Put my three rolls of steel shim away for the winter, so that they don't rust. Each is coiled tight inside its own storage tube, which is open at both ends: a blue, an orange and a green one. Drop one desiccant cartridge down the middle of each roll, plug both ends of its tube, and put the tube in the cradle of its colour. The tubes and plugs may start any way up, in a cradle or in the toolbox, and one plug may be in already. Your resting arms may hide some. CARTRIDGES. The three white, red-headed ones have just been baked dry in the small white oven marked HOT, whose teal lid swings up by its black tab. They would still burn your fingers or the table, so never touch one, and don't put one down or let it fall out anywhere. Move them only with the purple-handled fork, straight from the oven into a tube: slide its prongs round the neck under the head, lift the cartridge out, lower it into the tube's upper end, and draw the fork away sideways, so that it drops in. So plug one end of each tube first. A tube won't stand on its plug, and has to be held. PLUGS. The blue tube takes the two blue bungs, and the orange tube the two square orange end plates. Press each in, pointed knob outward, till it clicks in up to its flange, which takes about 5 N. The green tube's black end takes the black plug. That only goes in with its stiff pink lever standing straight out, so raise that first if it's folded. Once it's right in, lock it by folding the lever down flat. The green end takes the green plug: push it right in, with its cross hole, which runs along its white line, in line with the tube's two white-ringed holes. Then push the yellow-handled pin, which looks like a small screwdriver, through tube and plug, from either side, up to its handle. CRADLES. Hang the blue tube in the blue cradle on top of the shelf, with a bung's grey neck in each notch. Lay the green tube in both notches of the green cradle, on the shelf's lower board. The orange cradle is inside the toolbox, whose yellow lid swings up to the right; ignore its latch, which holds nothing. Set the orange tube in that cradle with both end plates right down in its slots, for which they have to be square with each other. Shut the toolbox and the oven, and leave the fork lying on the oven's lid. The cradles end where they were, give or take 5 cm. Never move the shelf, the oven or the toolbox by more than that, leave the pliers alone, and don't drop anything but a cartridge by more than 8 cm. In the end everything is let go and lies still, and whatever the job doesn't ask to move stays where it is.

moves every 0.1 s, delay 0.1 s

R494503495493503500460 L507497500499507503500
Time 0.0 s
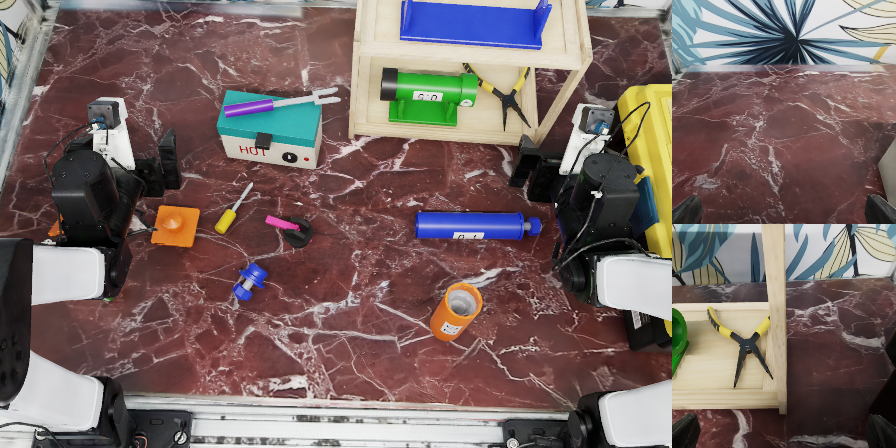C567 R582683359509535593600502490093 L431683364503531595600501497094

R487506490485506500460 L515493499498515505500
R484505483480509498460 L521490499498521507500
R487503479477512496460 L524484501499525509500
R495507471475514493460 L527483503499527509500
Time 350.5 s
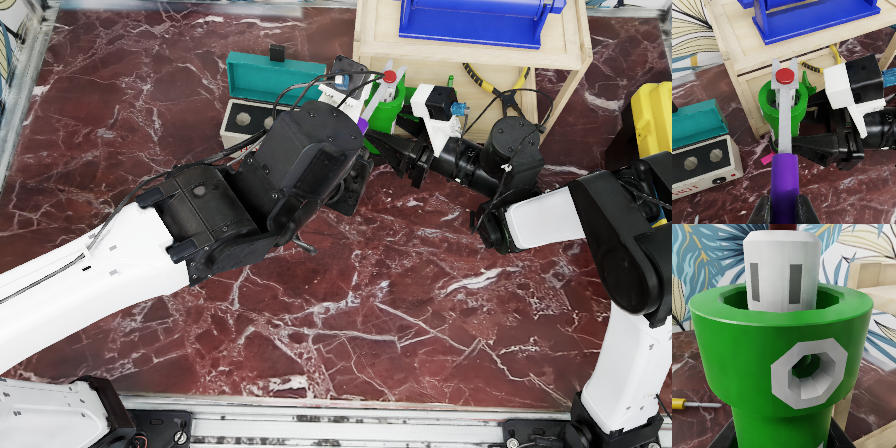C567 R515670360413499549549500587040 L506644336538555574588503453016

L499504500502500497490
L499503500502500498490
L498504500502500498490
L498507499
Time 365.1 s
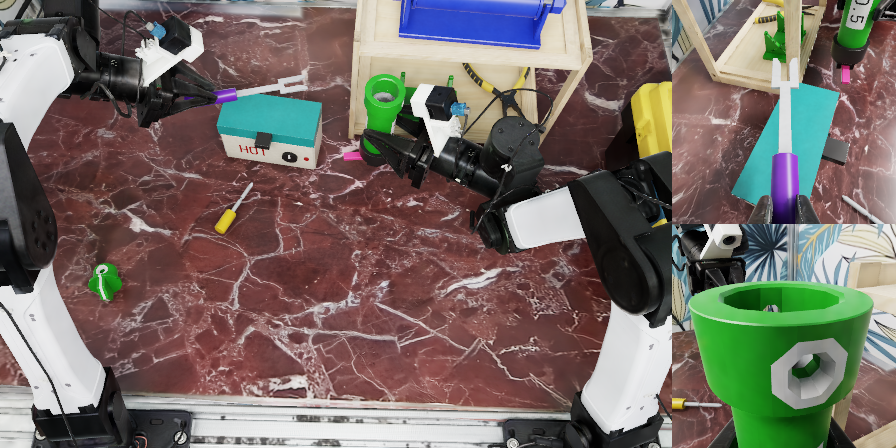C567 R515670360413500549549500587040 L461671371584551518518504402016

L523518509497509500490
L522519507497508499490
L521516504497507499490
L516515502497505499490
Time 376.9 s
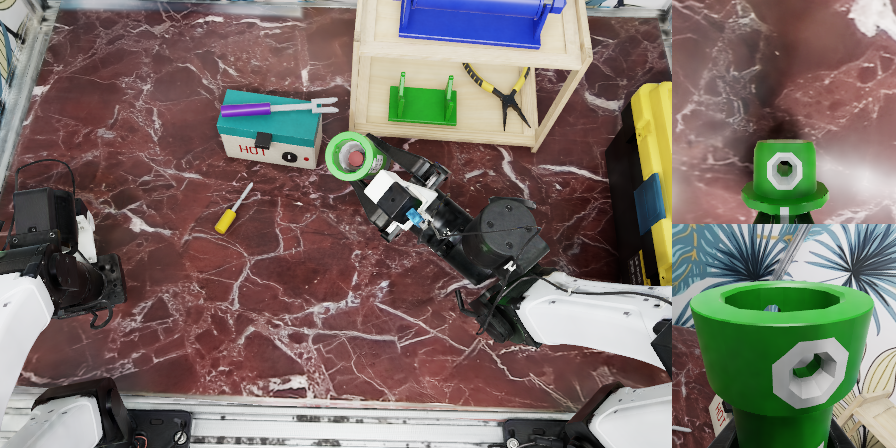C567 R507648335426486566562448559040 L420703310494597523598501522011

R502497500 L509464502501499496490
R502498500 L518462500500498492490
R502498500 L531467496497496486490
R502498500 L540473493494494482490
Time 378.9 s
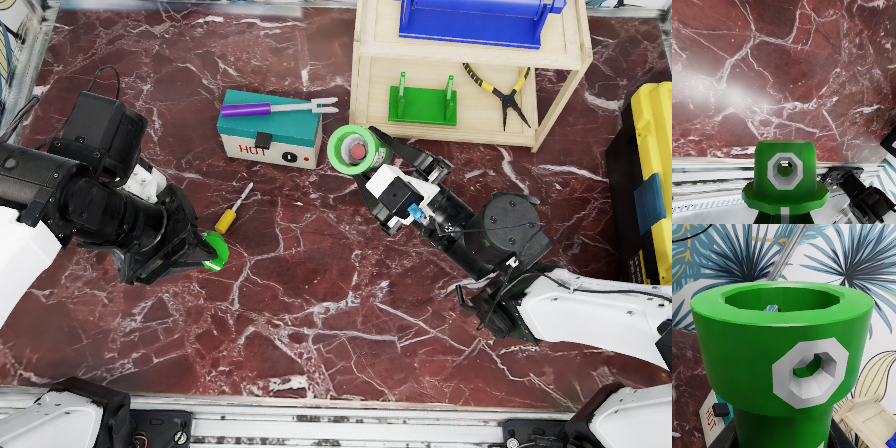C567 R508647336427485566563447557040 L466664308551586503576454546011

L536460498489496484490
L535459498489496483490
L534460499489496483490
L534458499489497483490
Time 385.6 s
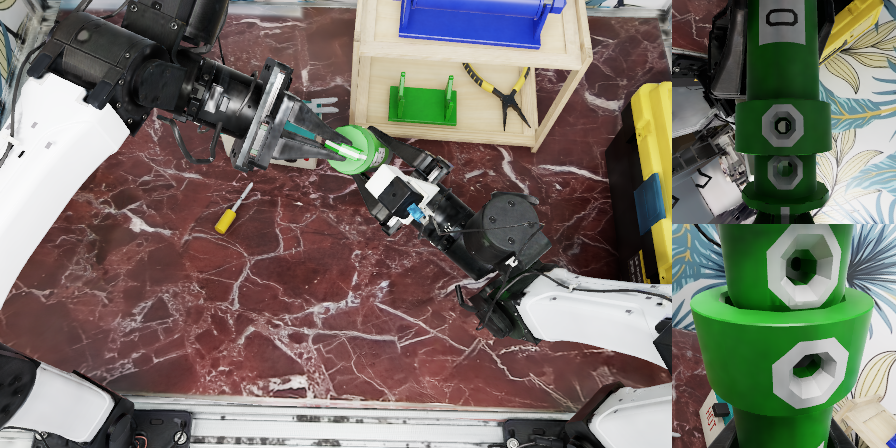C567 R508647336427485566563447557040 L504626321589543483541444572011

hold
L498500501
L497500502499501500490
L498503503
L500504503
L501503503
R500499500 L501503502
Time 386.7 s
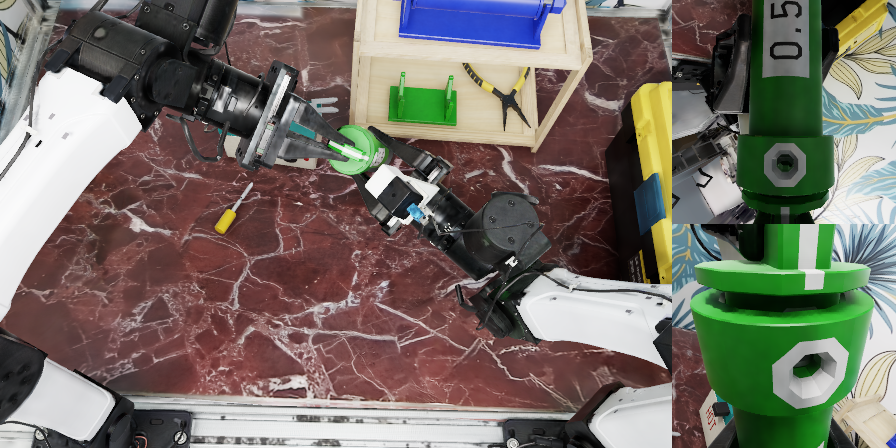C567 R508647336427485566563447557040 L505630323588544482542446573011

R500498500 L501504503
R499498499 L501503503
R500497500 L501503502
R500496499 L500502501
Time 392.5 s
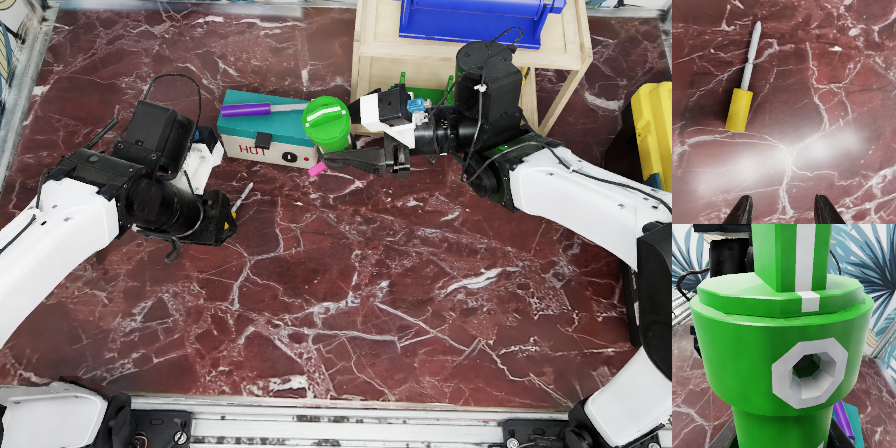C567 R498651340401512500497471596040 L462688327531593521594474477038

R501511497495500497490 L494502512514512508500
R500506498497500498490 L495503510513512508500
R500503499 L497500509511510506500
L499498509510509505500
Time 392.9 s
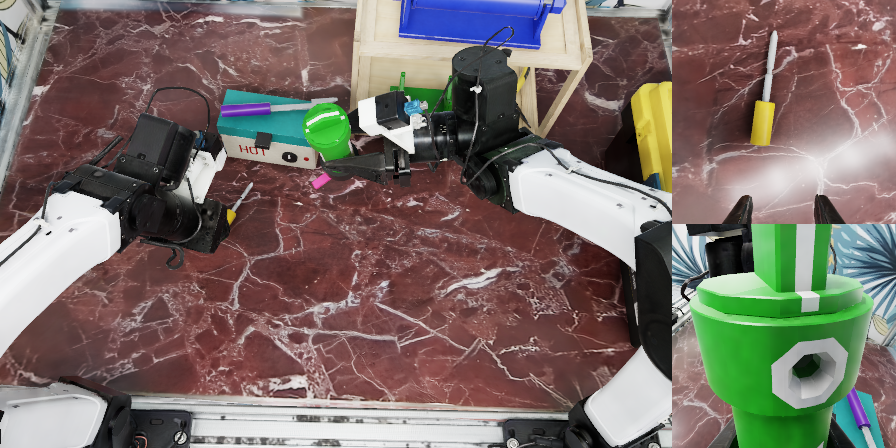C567 R499654339401515499496477597040 L459692329524593528593486466038

L499498509509508504500
L499499508509509504500
L499500507508509504500
L499499507509509504500
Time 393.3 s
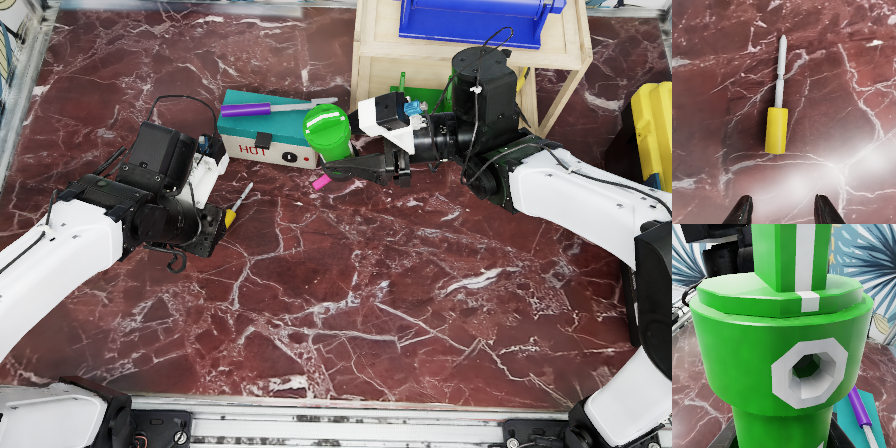C567 R499655339401515499496478597040 L458694330520593532591494460038

L501497508508507503500
L503495507506506501500
L505493507505504500500
L505493505503504499500
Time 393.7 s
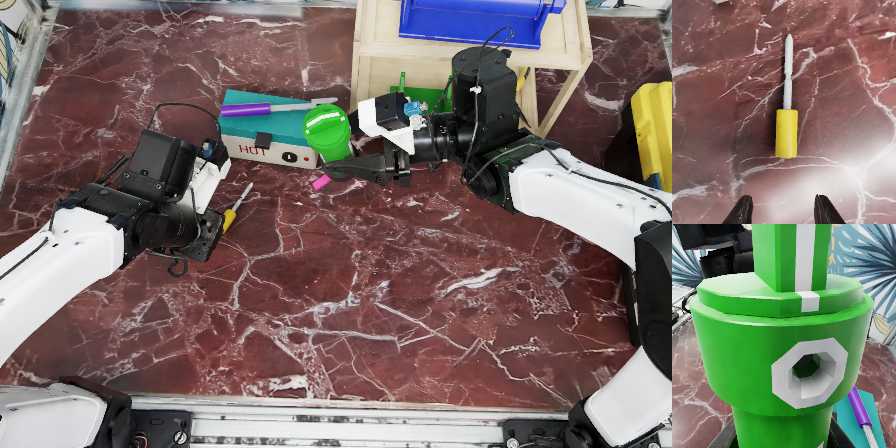C567 R499655339401515499496477597040 L456695331517592536590501456038

L505493504502503498500
L505494503502503498500
L505494503502503498500
L504494503502502498500
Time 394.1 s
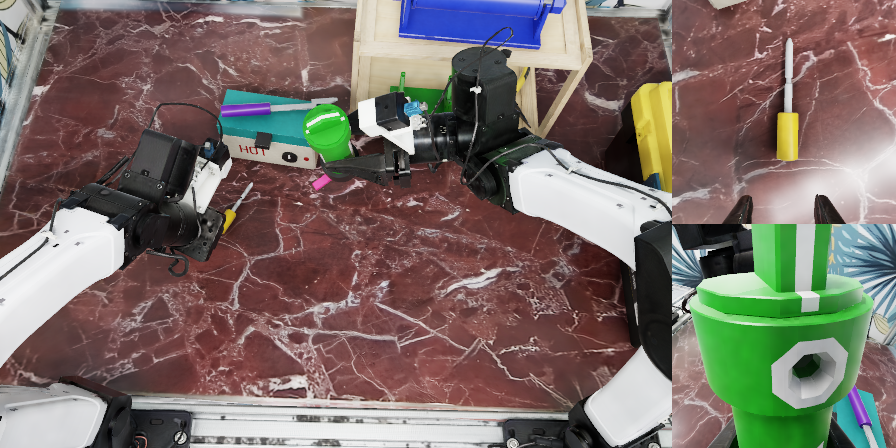C567 R499655339401515499496477597040 L457695331517592537589502455038

L504494503502502498500
L503494503
L503496502
L502497502
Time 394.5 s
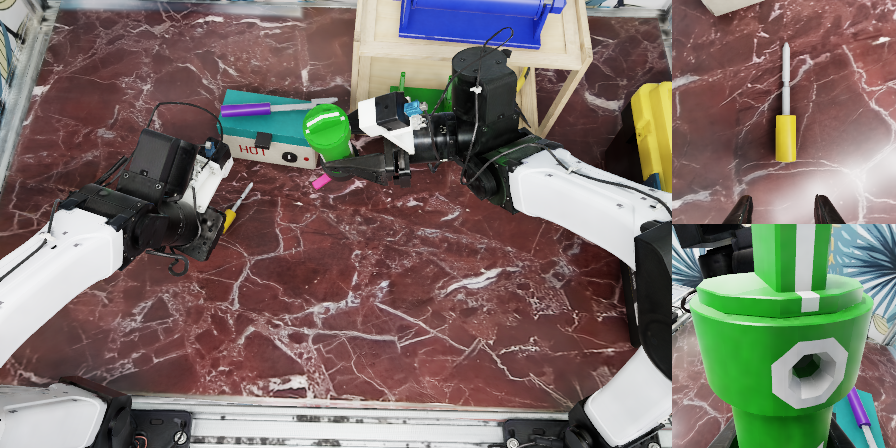C567 R499655339401515499496477597040 L457694332518591537588502453038

L501497502
L501498502
L500498502
L500498502
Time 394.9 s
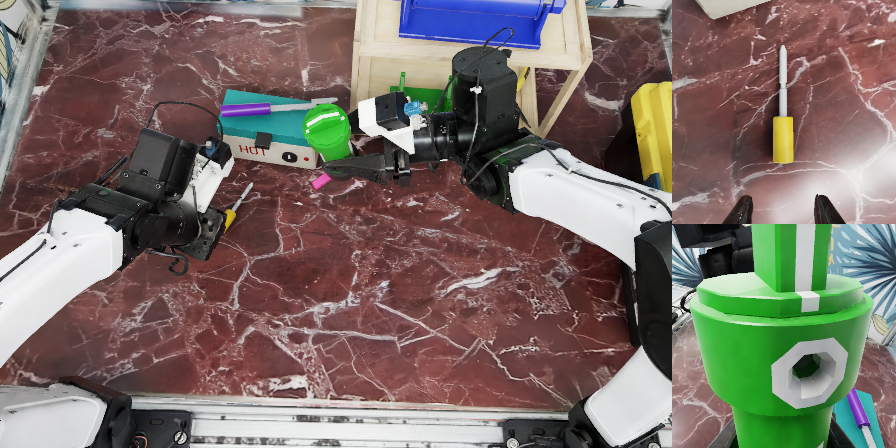C567 R499655339401515499496477597040 L457694332519591538588501453038

hold
hold
hold
hold
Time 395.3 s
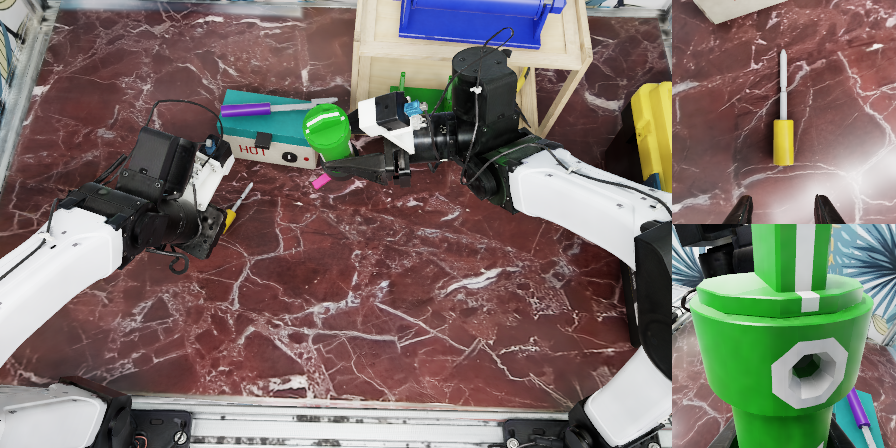C567 R499655339401515499496477597040 L458694332519590538588501453038

L502510505
L504517509
L505523511498500500500
L504525509
L503522506
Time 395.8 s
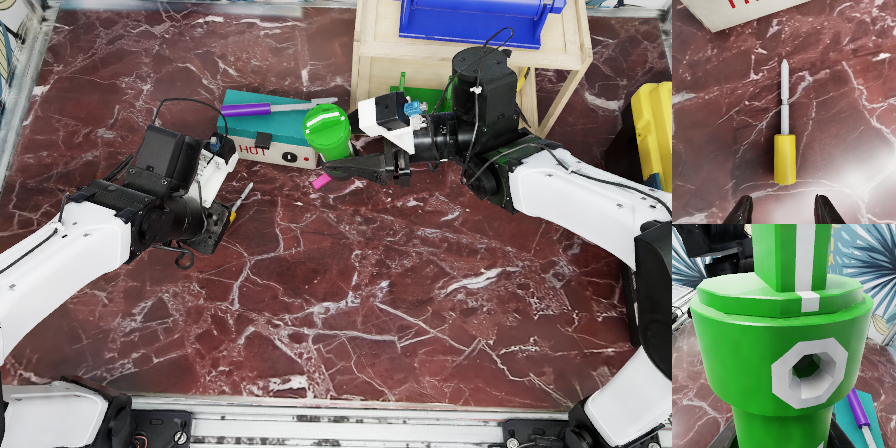C567 R499655339401515499496477597040 L459697335519590538588501453038

L503517505
L502516503
L502517501
L501517499
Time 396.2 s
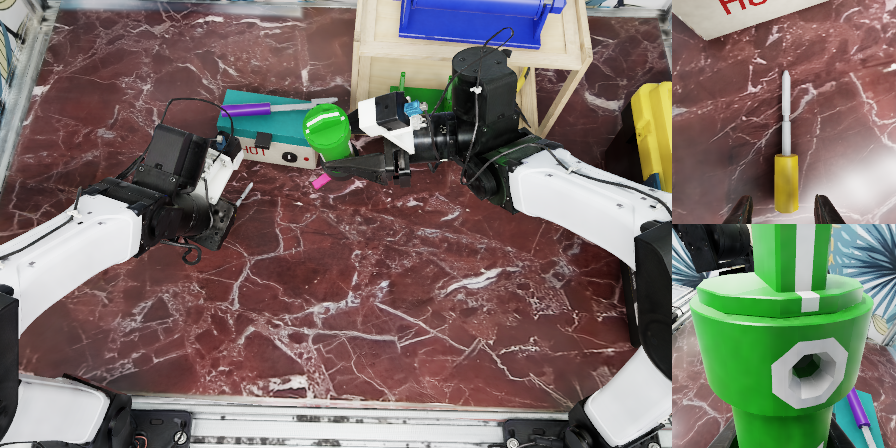C567 R499655339401515499496477597040 L460700338520590539588501453038

L501518497497500501500
L500519497497500501500
L500518496497500501500
L499517494496500501500
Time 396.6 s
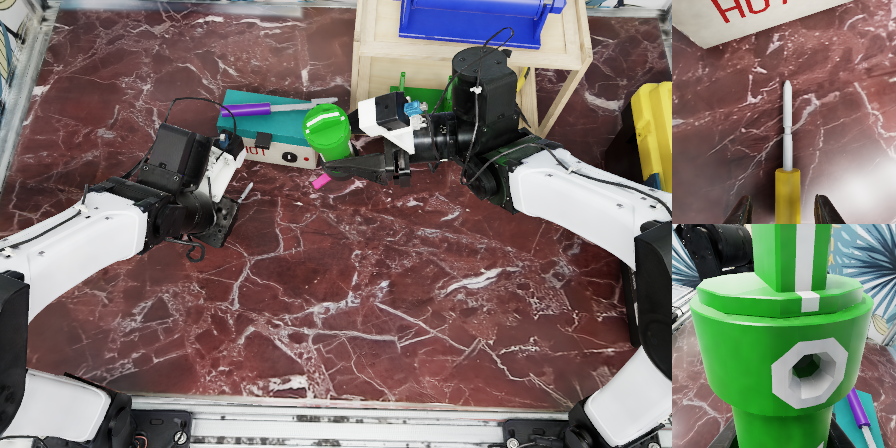C567 R499655339401515499496477597040 L461701340520589540588501453038

L499515492496500502500
L498514491496500502500
L498514490496500502500
L498514490496500502500
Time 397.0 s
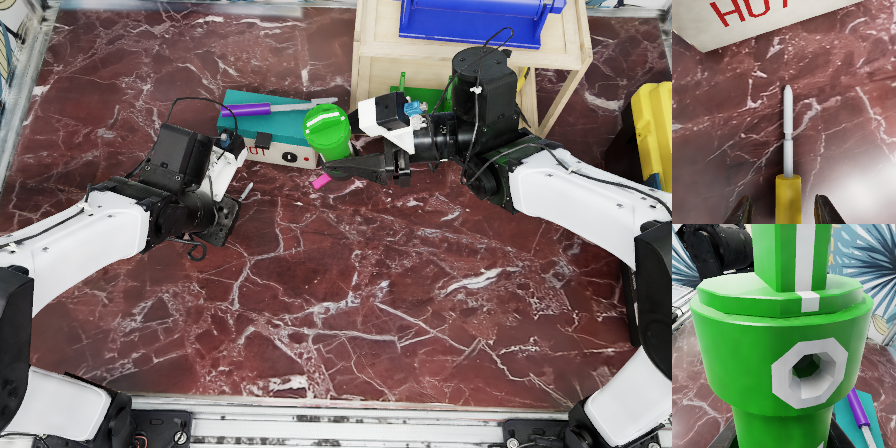C567 R499655339401515499496477597040 L461702340520589540588501453038

L498513491496500502500
L498509494497500501462
L499504497499499500462
L499501499500499500484
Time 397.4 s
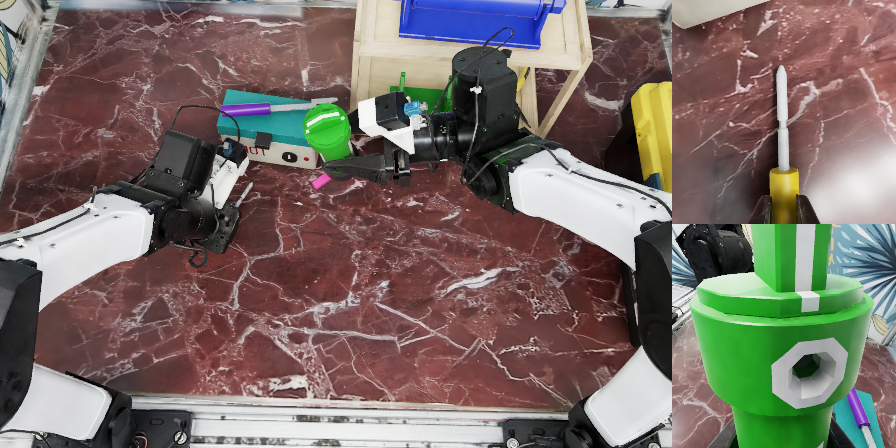C567 R499655339401515499496477597040 L461705338520591537588501453016

L499501499500500500485
L499501498499500500485
L499500498499500500485
L499500498
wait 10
R495499502498500500490 L500495499
R490499504496500499490 L500489499
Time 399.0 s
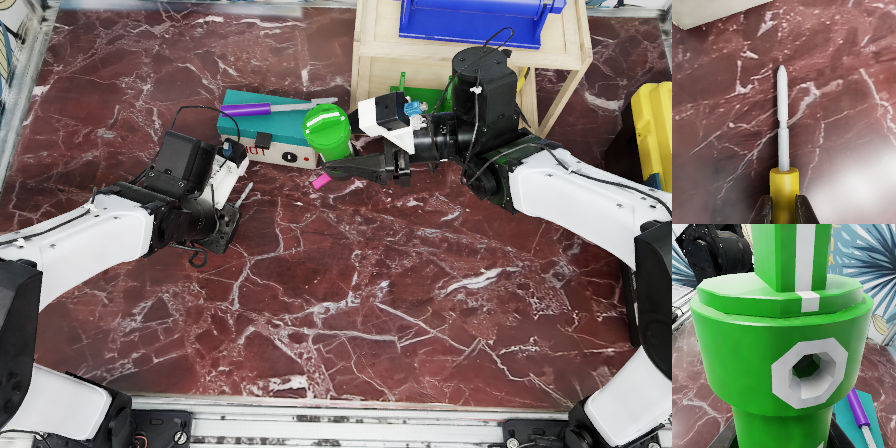C567 R499655339401515500496477597040 L461705338520591537588501453016

R491499505496500499490 L500484500
R492496504 L501479503
R494493501 L502476508503500499490
R495492501 L504472512505500498490
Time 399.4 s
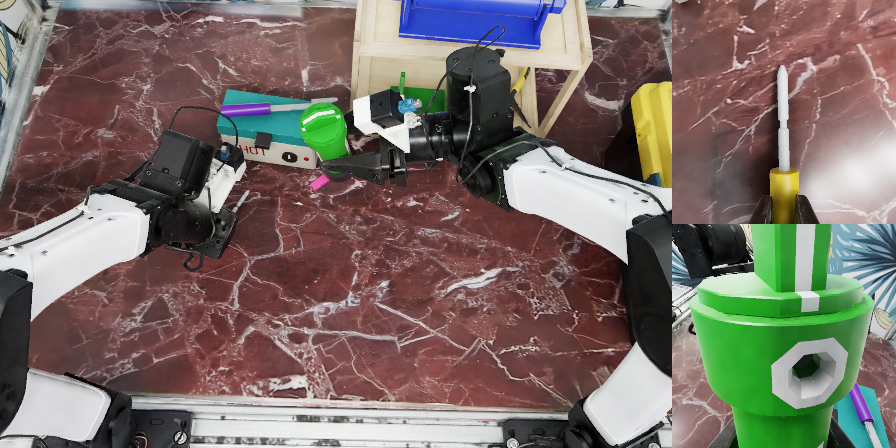C567 R498656340401516500497480598040 L459704335518593533588500452016

R495492501 L504471514506501498490
R496493501 L504471514506501498490
R498497500 L504472513506502498490
L505472512506504497490
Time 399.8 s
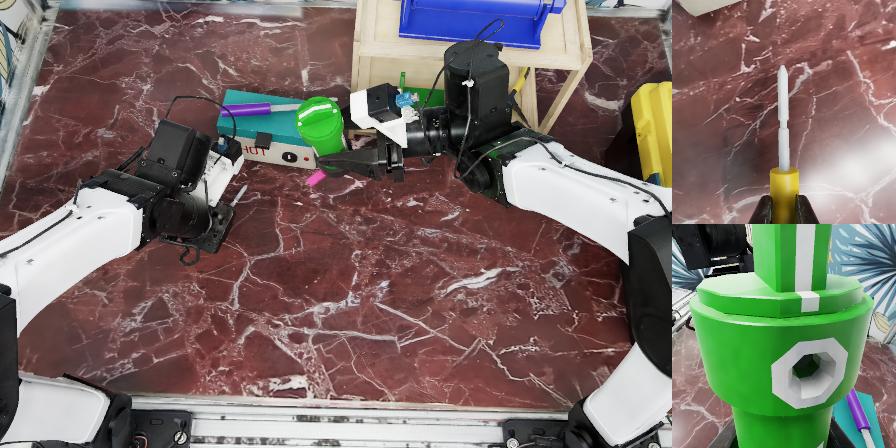C567 R497654341401515499496480598040 L459699335517593532588500452016

L506472511507506497490
L507471511507507497490
L507471511507507496490
L507471511507508496490
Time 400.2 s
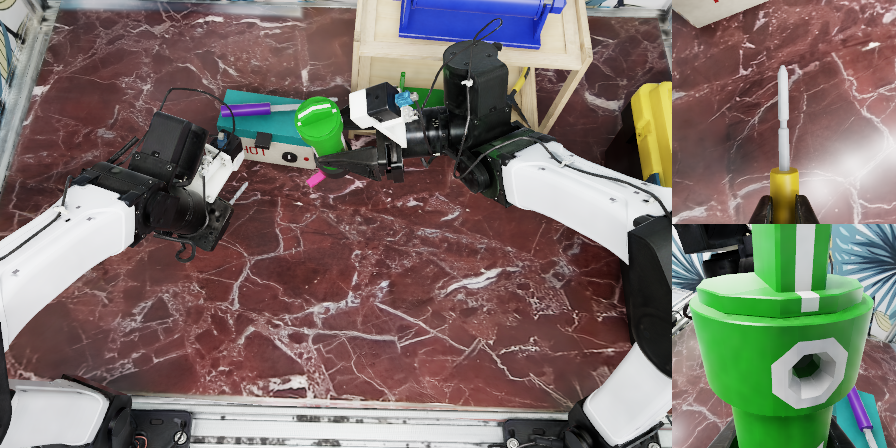C567 R497654341401516499496481598040 L460694334519593532586500448015

L507472511508508496490
L507472511508509496490
L507472511508509496490
L507471511508509496490
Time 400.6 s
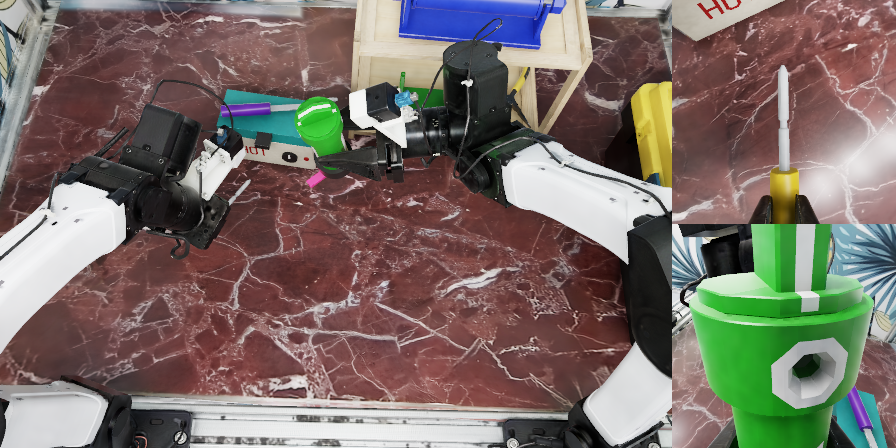C567 R497654341401516499496481598040 L460690333522592531582499443015

L508466510509511495490
L509462508509514495490
L510452506511518494490
L511446504512522494490
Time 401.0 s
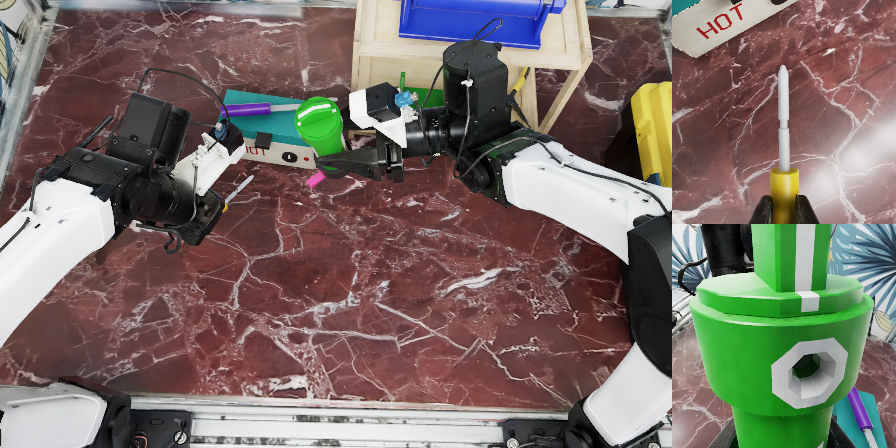C567 R497654341401516499496481598040 L461683333527591531576499435015

L510456504511518494490
L511456501511520494490
L511455498511521494490
L510461501510517495490
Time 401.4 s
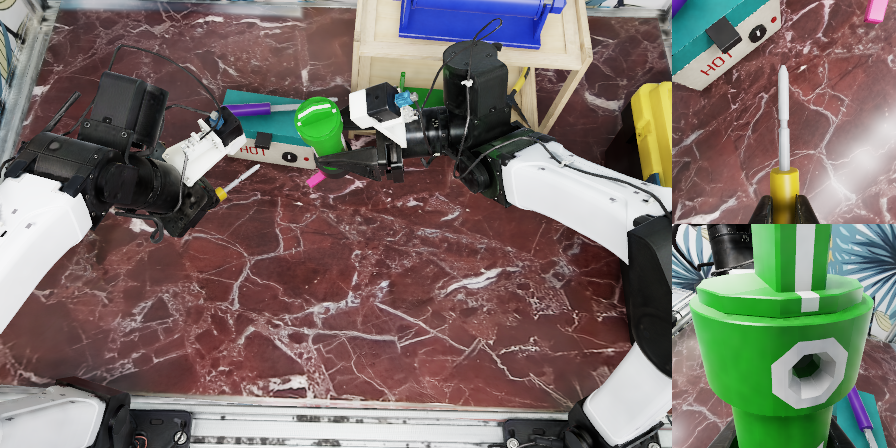C567 R497654341401516499496481598040 L462673331536588530564500423015

L510454501513519494490
L511453499513521494490
L509459501512517494490
L510459500513517494490
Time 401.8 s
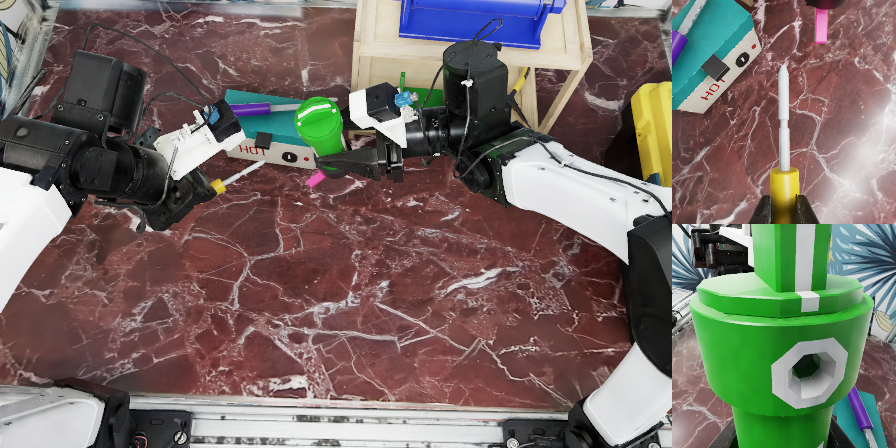C567 R497654341401516499496481598040 L463662330544585529551504414015

L510462499512516494490
L509461500512515494490
L509464502512513494490
L511470503511511495490
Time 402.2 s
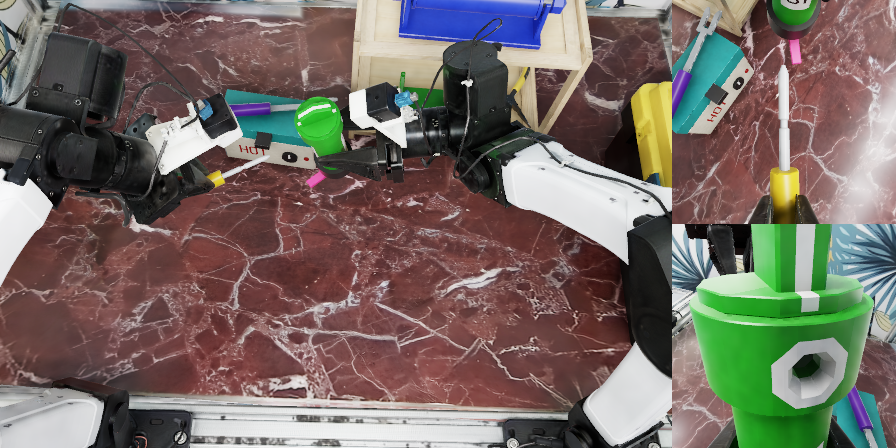C567 R497654341401516499496481598040 L464655328550582528540507408015

L513475504510509495490
L514476506509507495490
L514476507509506495490
L515476508509506495490
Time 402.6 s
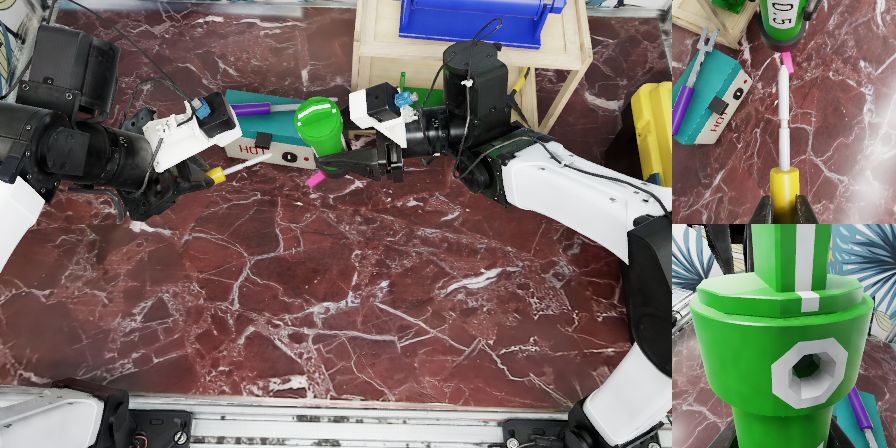C567 R497654341401516499496481598040 L465651328552581528535510407015

L515477508508507495490
L515478508508506495490
L513481508507506496490
L512485508506505496490
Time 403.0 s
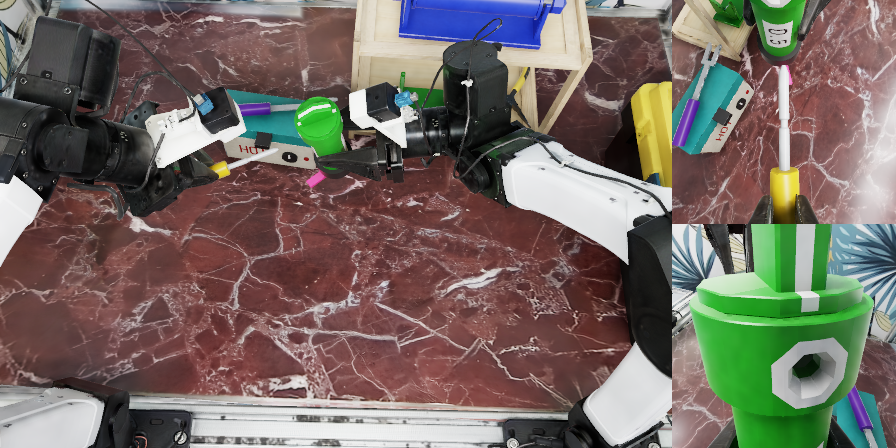C567 R497654341401516499496481598040 L467648328554579529532512406015

L510487508506504496490
L510487508506503496490
L510487508506503496490
L509487508506503496490
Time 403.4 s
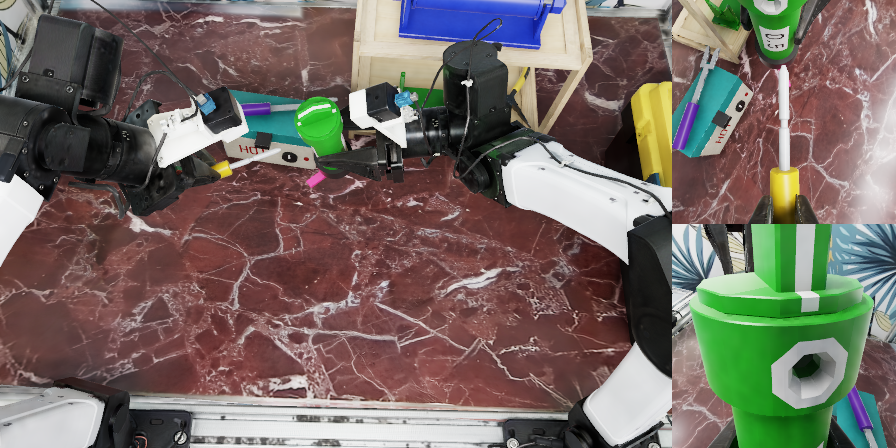C567 R497654341401516499496481598040 L468648327554579528531512406015

L508487509506503496490
L506490508505502497490
L504495505503501498490
L502498503
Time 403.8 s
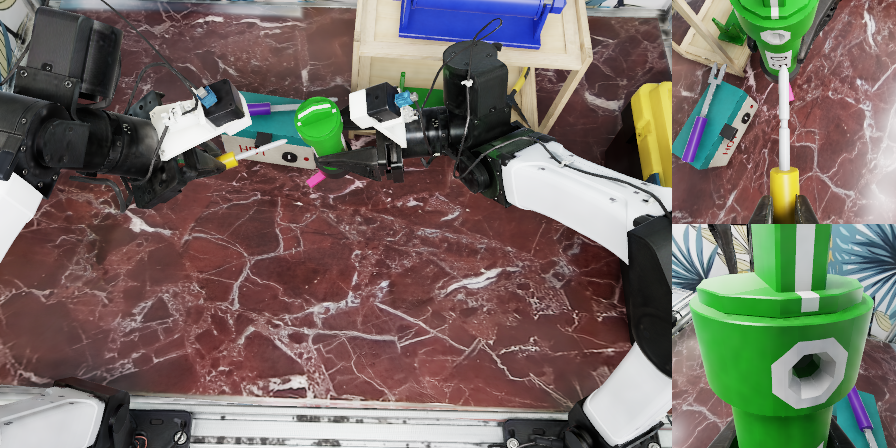C567 R497654341401516499496481598040 L470645329557576530529515406015

hold
hold
hold
hold
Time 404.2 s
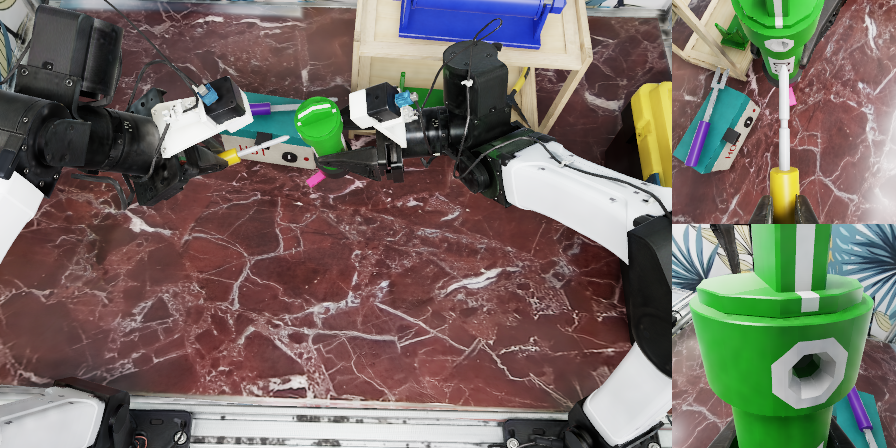C567 R497654341401516499496481598040 L470645330558575530529516406015

hold
R499500503 L499500502
R497500505 L499499505499498500490
R496500508 L499499507499497501490
R497498506 L498500506
R497496505 L498501505
R498495505 L498501505
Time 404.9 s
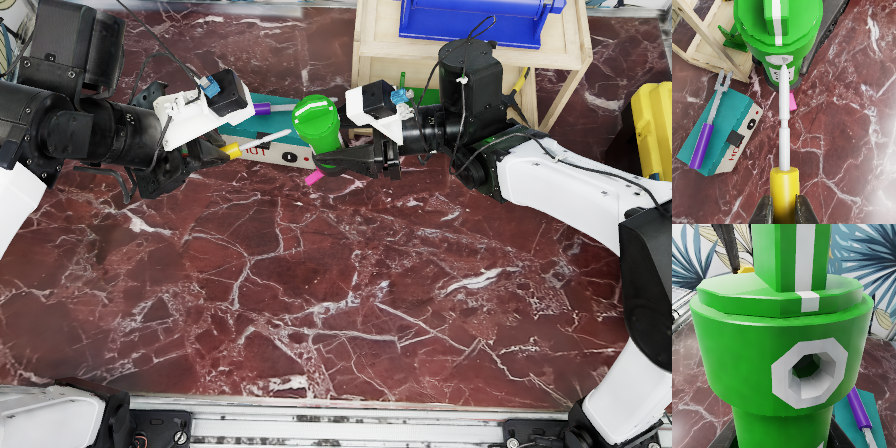C567 R496656342401516499496481598040 L471644331558575531529516406015

R498495504 L498501504
R498496503 L498501503
R499498502 L497501502
R499498502 L497501502
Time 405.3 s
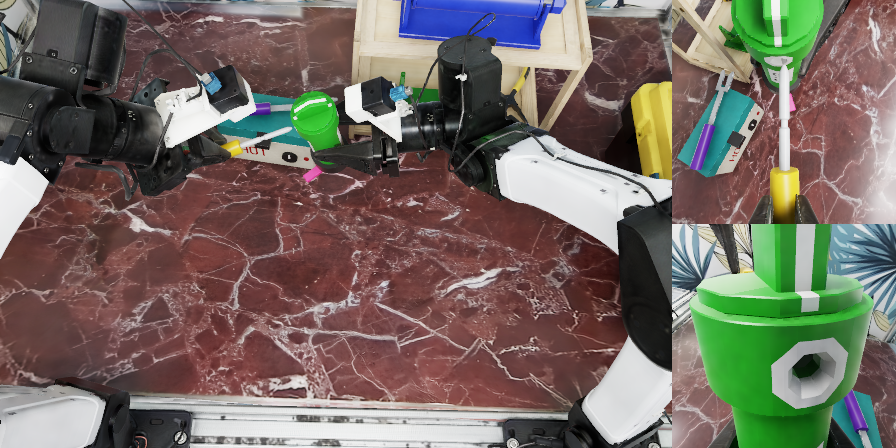C567 R495655343401516499496481598040 L471644332558575530529515406015

R499498501 L497501502
R499497501 L497502502
R500497501 L497502501
L498502501
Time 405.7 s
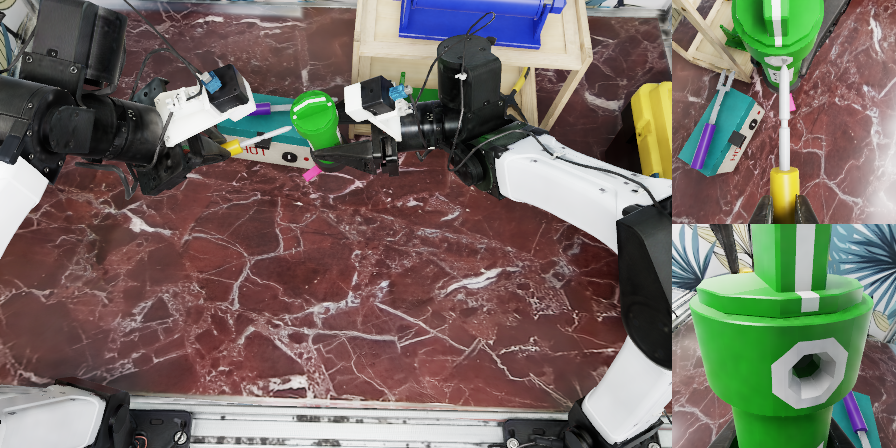C567 R495655343401516499496480598040 L471644332558576531530515406015

L498501501
hold
hold
hold
